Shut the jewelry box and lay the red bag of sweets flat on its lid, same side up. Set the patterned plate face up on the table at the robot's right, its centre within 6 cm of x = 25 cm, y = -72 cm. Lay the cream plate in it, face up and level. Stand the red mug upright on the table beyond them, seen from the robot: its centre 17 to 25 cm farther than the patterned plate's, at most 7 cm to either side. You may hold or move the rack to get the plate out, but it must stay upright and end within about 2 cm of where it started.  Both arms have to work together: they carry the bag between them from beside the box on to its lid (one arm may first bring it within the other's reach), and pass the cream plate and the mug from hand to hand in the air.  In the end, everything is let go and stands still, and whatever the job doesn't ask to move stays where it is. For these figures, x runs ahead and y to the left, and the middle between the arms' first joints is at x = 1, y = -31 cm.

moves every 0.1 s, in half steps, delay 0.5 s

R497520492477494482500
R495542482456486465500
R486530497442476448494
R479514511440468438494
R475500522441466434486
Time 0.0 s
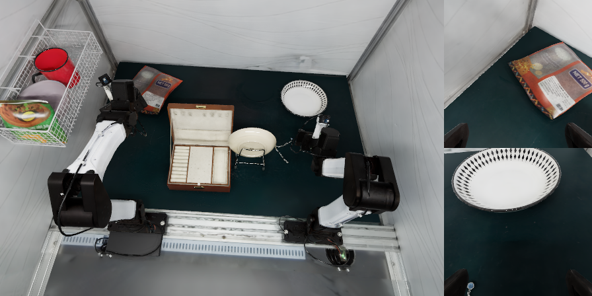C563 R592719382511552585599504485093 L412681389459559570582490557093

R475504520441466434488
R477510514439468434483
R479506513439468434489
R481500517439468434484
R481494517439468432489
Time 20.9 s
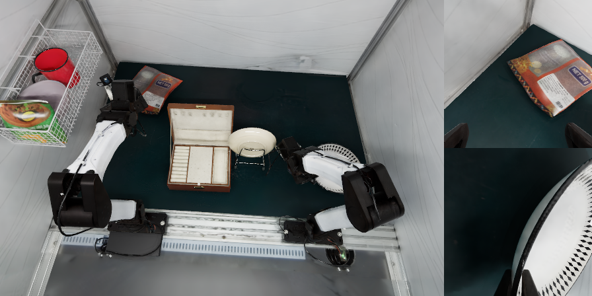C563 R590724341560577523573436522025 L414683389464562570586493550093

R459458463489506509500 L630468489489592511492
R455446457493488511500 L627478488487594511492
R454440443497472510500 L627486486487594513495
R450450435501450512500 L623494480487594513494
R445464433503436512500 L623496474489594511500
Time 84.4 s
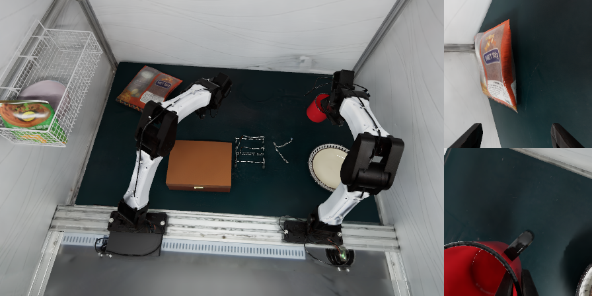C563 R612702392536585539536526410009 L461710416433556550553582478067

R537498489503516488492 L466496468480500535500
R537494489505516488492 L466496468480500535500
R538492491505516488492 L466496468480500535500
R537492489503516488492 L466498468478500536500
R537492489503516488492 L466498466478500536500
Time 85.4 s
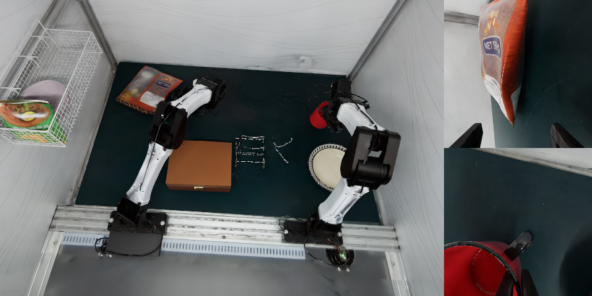C563 R615711391540585536530525408009 L452718421421546541547588492067

R500494500 L493494490492500507500
R498496500 L498492496
R496496500 L500496500
R498496500
R498496500
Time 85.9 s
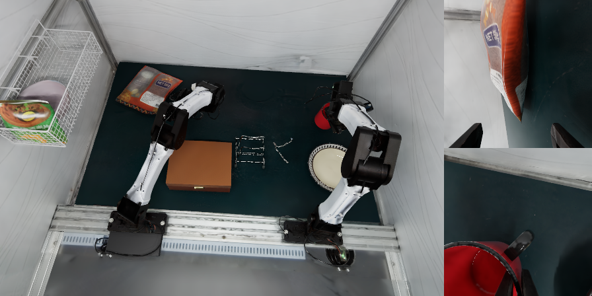C563 R619711390546582534526524407009 L449719418416539538536592486067

R498496500 L502498502
R498496500
R498496500
R500496500
R500496500
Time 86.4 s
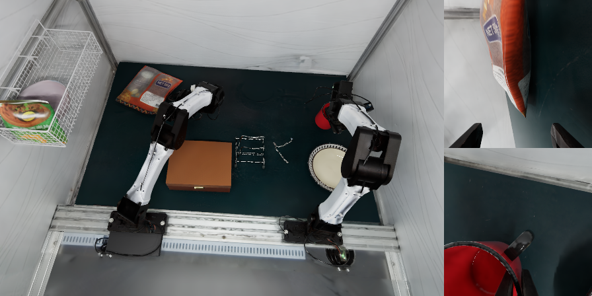C563 R619711390546582533526523406009 L448718417415538537534593484067

R500500498498500500492 L499504510504502498500
R502506494494500496492 L497510518506502496500
R501514492488500495492 L485516521504504496500
R503522490484502493492 L475520518
R501530492480500493492 L465518516
R500538494478500495492 L467502522
R496540500480498495492 L466494524504502496500
R496536502482498497492 L460496525
R496526504488498497492 L454496525
R498518506490498499492 L450496525
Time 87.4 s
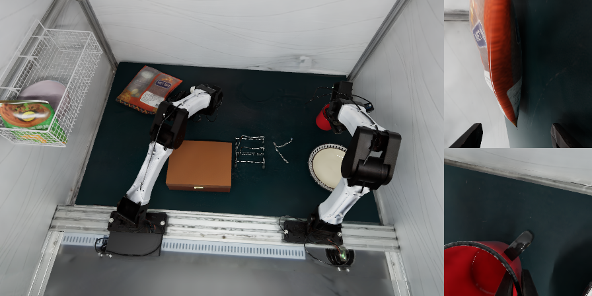C563 R619711389548582531526521406009 L446724419416538538534593484067

R498516506492498499492 L449496523498502496500
R498516506492498499492 L451498521
R498516504492498499492 L459500513498502494500
R498518504492498499492 L464500504496500494500
R498516502492498499492 L478500501496500494500
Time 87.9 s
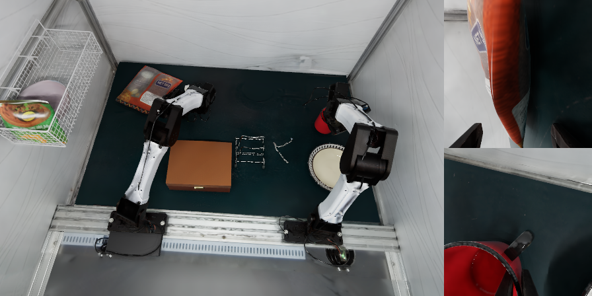C563 R619715388548583527526515405009 L438724423415536539533593486067

R498512500494500498492 L488500501496502494500
R500508496 L496500498496502494500
R500508494 L496500498496502494500
R500508494 L496500496496502494500
R500508494 L496500498496502494500
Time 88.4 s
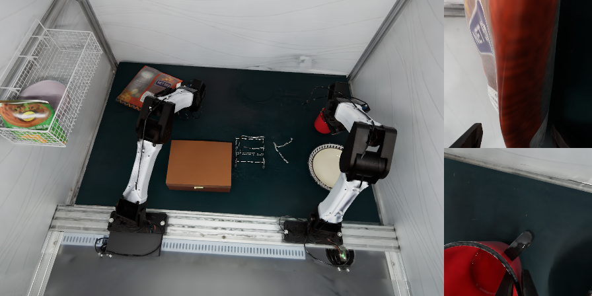C563 R619716390549583526527514405009 L430724425414535538532594486067

R500508494 L496500498498502494500
R500508494 L498500498498502494500
R500508494
R500508494
R500508494
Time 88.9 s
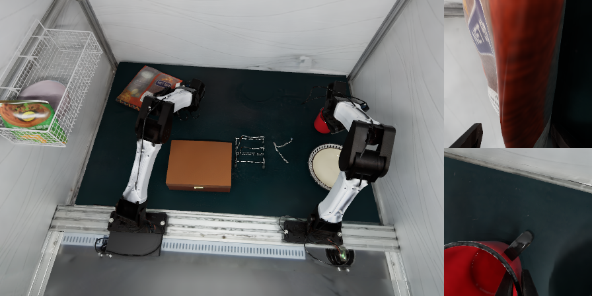C563 R619716390549583525527513405009 L430724425415536538533593485067

R500508494
R500506494
R500508494496500502522 L500500500500500500460
R500508494496500502522 L500500500500500500460
R500506494496500502517 L500494502502498502460
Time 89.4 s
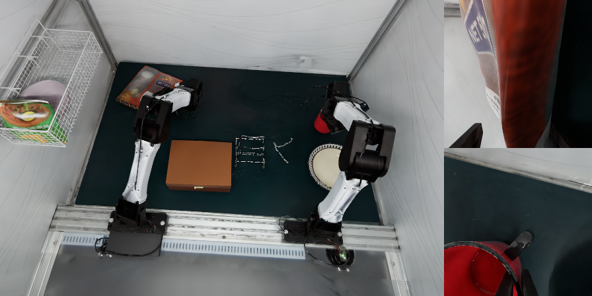C563 R619716390550583525527513405009 L430724425416539538535592484067

R498500496 L498486504504498506467
R498496498 L498484504506498506470
R498496498 L498484506506498506470
R498496498 L498484506506498506470
R498498496 L498484506506498506490
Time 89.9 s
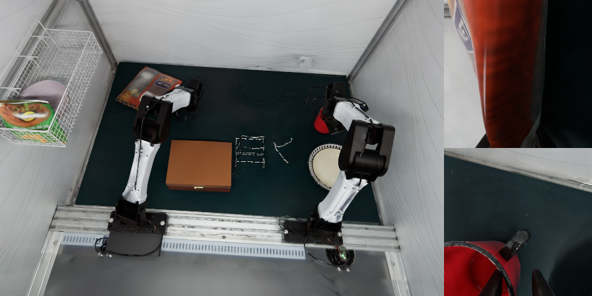C563 R619717389549584524527511404029 L430726424417542538537591481031

R498498494498500502500 L498484506506498506490
R493488486496500502500 L498486506506498506490
R489478481494500502500 L498488506508498505490
R484462477492500503500 L501488512510498503490
R482444473494500500500 L503488518512500503490
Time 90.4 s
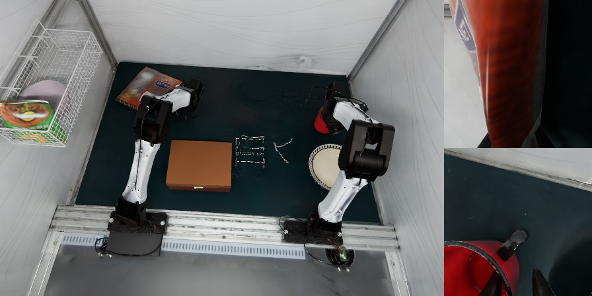C563 R619717389549584524527511404030 L430726424417542537537591480031

R476424478496500502500 L506484524516508503490
R473410480 L506480528518514501490
R451406493504492506510 L503476518516522503490
R430410501507486512510 L501462512514530501490
R387442514507474520506 L500458504512536499490
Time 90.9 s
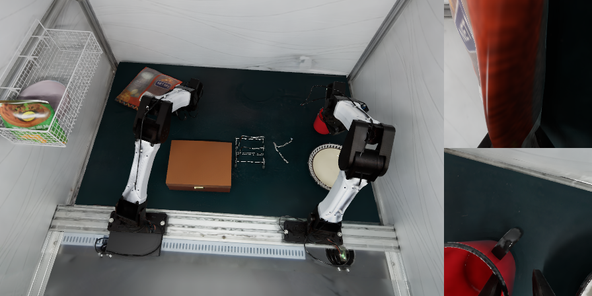C563 R618714386548586518526506404030 L430726425417542538537591480031

R353474526508464528500 L500456504512540497490
R333500525504460534500 L502454504512546495490
R327506526502458536500 L504454506514550495490
R329504527505462538505 L508454499516554493490
R330504531507464540505 L512454497516558493490
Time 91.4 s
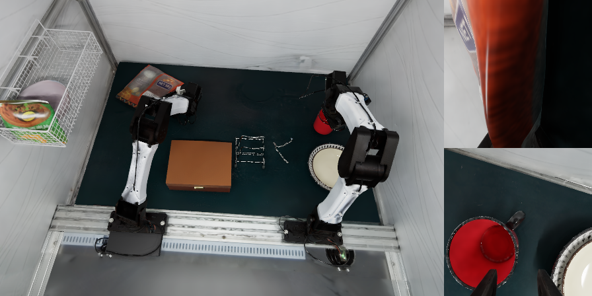C563 R608700386544587523531509405039 L429727424420537548531593480031

R326512534507466542506 L516456493516562493490
R326518536507466544500 L517456491516564495490
R322514540511468547506 L523458488516566495490
R321508544515470549500 L527460484516568495490
R317502548519472551506 L533462482516572495490
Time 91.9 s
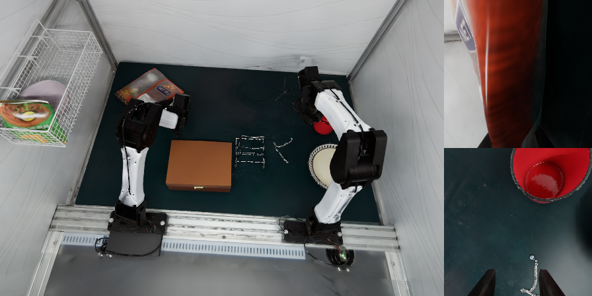C563 R576700390520592533553518417044 L425726416432538563525592471031

R313498551522474553500 L537462480516574495490
R313494549526474554506 L541464477514578495490
R313490549528476556505 L545466477514580495490
R313486547532478556506 L548468475514584497490
R313486545536478558500 L552472470514586497490
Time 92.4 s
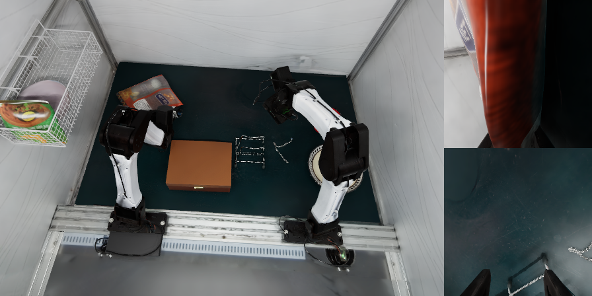C563 R544704395490593536562534430053 L420726406450540577518592464030

R314486538538480558506 L550472463514584499490
R318488530540480557500 L549472455514582499490
R323492522542482557500 L550472445512568499490
R325494516544484557500 L552474434512556499490
R330502507544484553500 L560478438510544497490
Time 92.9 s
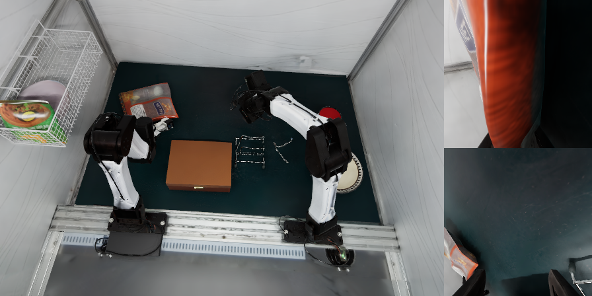C563 R511706400459580544558560445062 L415726398471541586510591460030

R334508501541484549500 L561482446510536497490
R365522493530486536500 L560484468508534497490
R393526491522488525500 L559486480508534495490
R436496500517492519500 L555486488508534495490
R465470510517496517500 L555486490508534495490
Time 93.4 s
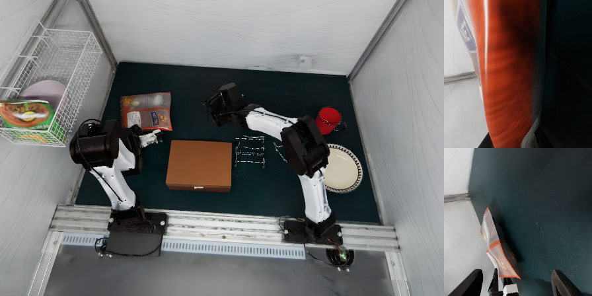C563 R479711402436556552543583464066 L411726387485542589505591458030

R481460515515498515500 L557486490508534495490
R483464513515498513500 L557486490508534495490
R485468511513498511500 L555486490508534495490
R487472509511498511500 L554486494508534493490
R489478509509498509500 L552488501508532493490
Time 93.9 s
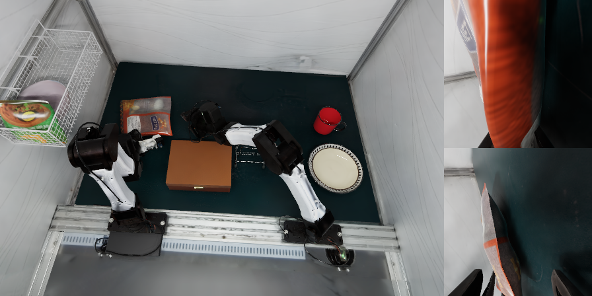C563 R462722398427547550537588472066 L412726384485542589504591458030

R492486507506498506500 L550488505508530493490
R494496502 L545488507507528491490
R498504498 L541488509505524492490
R500508496 L535490510505520492490
R500506498 L525490508505514492490
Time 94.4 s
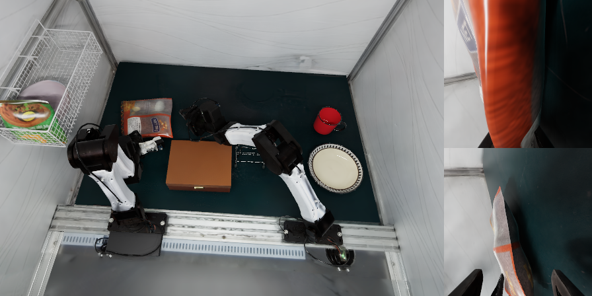C563 R460718400425541552533591476066 L413726382487542590502591458030

R500506498 L517488509506508494490
R502504498 L507488508506504496490
R500504498 L499486508506498498490
L493486509506496500490
L491486509506494500490
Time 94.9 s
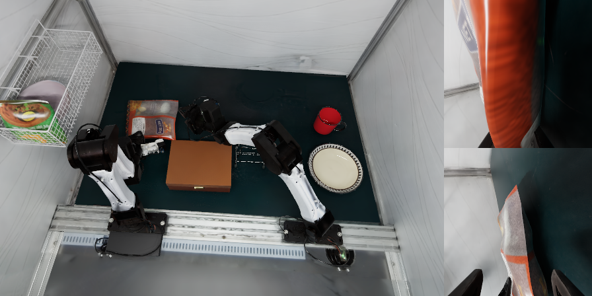C563 R459717400424539553532592478066 L417726382497542591499591458030

L491486509506494500490
L491488509506494500490
L491488509506494500490
L490488507506496502490
L492488507506496502490
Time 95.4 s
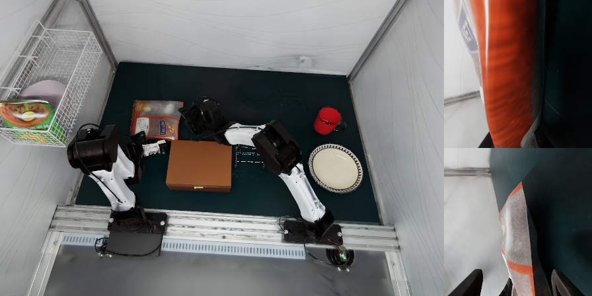C563 R459717400424539552532592478066 L419726382501542591499591458030

L494492506
L498496504
hold
hold
L500506498
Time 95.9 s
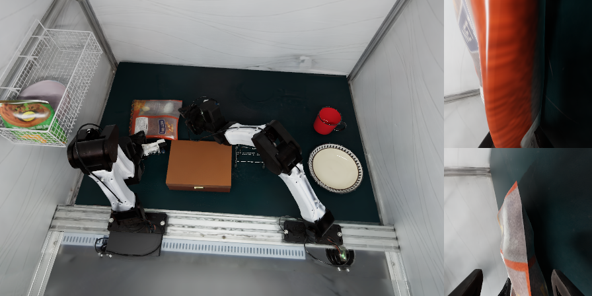C563 R459717400424539552532592478066 L419725382500541591500591459030

L502506498
L502506498
L502504500
L500504498
L500504500
